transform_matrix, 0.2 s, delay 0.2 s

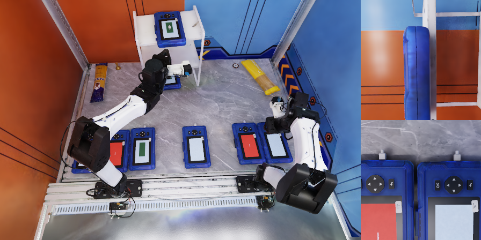R 215 -364 134, 36 0 -93, 0 -100 0, 41. L 458 78 344, 98 -22 -1, -1 1 -100, 10. Camera -179 48 912, 50 -2 -87, -4 -100 0
right matrix: 0.935 0.000 0.355 0.215 0.002 -1.000 -0.003 -0.364 0.355 0.004 -0.935 0.134; gripper: 0.041
left matrix: -0.218 -0.010 0.976 0.458 -0.976 0.010 -0.218 0.078 -0.008 -1.000 -0.012 0.344; gripper: 0.010

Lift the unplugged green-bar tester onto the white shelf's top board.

right matrix: 0.935 0.000 0.355 0.215 0.002 -1.000 -0.004 -0.364 0.355 0.004 -0.935 0.134
left matrix: -0.217 0.000 0.976 0.466 -0.976 0.010 -0.217 0.059 -0.010 -1.000 -0.002 0.343; gripper: 0.000
